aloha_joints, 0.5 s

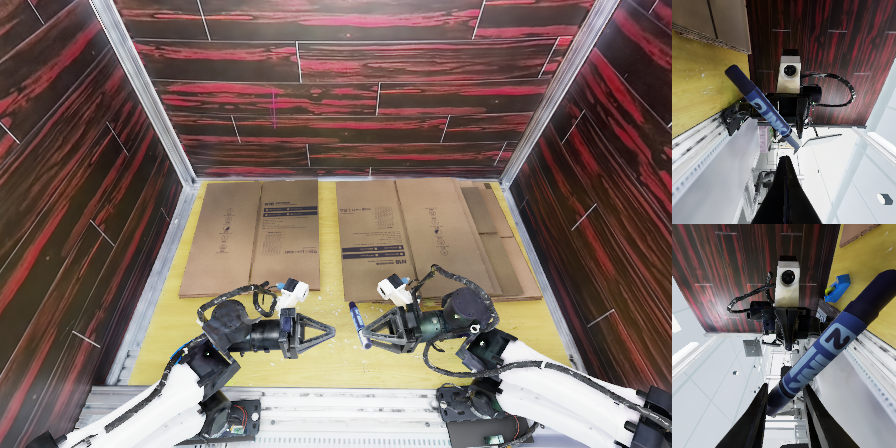R joints 43 43 15 29 -51 91, 93 -36 243, -7 100 0, 0 0 -100, 34. L joints -43 41 15 25 48 -89, 104 40 238, -1 -100 -2, 1 -2 100, 0. Camera -120 35 874, 61 -3 -79, -6 -100 -1
[-0.744, 0.712, 0.260, 0.431, 0.835, -1.560, 0.00, 0.749, 0.752, 0.263, 0.510, -0.896, 1.581, 0.37]

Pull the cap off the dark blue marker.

[-0.745, 0.701, 0.256, 0.443, 0.824, -1.564, 0.00, 0.738, 0.754, 0.264, 0.506, -0.843, 1.580, 0.39]
